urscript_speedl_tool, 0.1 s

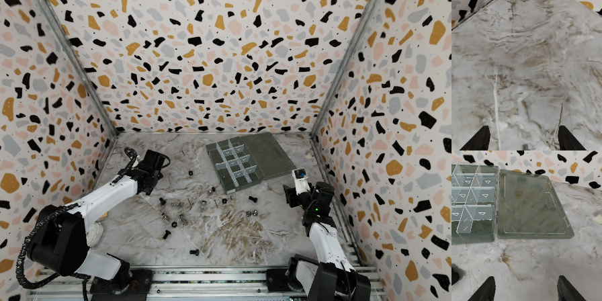R 277 744 449, -19 46 87, 96 -8 25, 57. L -325 738 488, -39 72 58, 77 -8 63, 62. Camera 883, 1 76 65, 100 -1 0

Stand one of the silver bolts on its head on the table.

speedl(in_tool([-0.010, 0.004, -0.055, 0.23, -0.26, -0.10]), a=5) # right
rq_move(155) # right
speedl(in_tool([-0.040, 0.068, -0.054, 0.20, -0.61, -0.32]), a=5) # left
rq_move(135) # left
